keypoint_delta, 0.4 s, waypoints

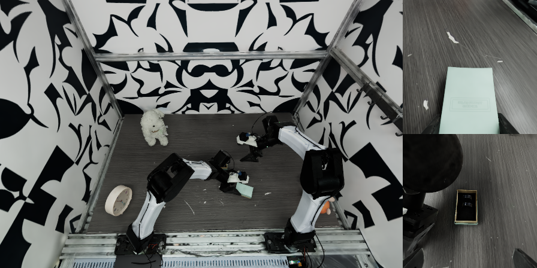R 197 750 493, -74 67 1, -2 -4 100, 90. L 190 864 355, 78 56 -29, -33 -2 -94, 50. Camera 886, 0 78 63, 100 0 0

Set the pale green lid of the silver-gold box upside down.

R497505481487508540481438535 L455459516521463499504489491
